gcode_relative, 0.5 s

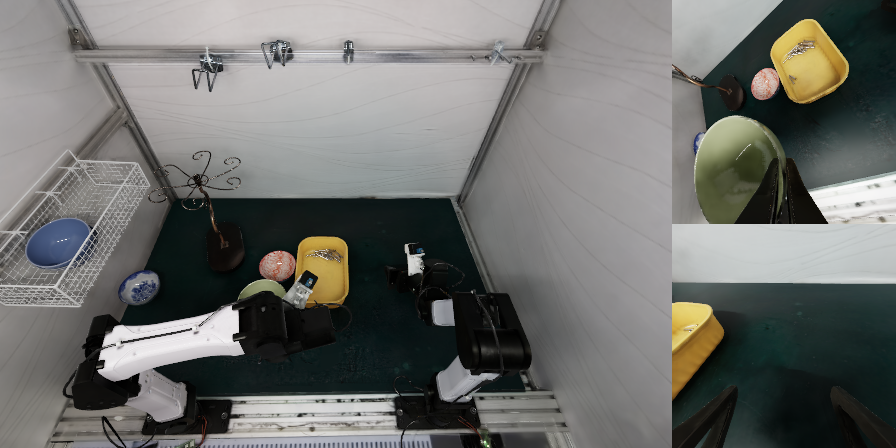R 388 -267 65, 84 29 -45, 26 -96 -13, 94. L 169 62 228, 66 8 -75, -37 -84 -41, 6. Camera -136 -46 883, 65 -2 -76, -2 -100 1

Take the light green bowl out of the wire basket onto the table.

T2 G91 G1 X-23.7 Y-49.3 Z-46.6 A-0.5 B2.8 C-0.7 S0.0
